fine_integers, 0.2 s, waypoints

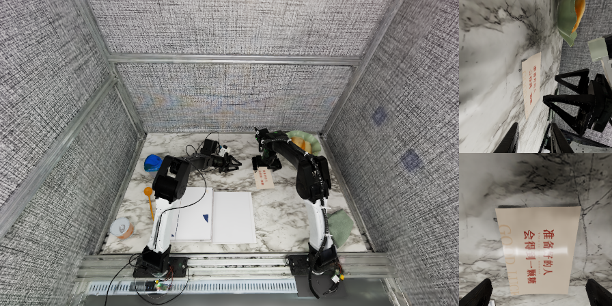R 423 -151 58, 4 0 -100, 4 -100 0, 91. L 443 -14 66, 4 -92 -39, 1 -39 92, 31. Camera -141 52 868, 64 -2 -77, -2 -100 2
42282,-15124,5772,31401,644,682,9088,44266,-1350,6620,19702,413,334,3147

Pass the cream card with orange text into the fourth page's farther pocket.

42038,-14625,4065,31248,783,130,9159,44748,-2207,5010,19729,503,375,3158
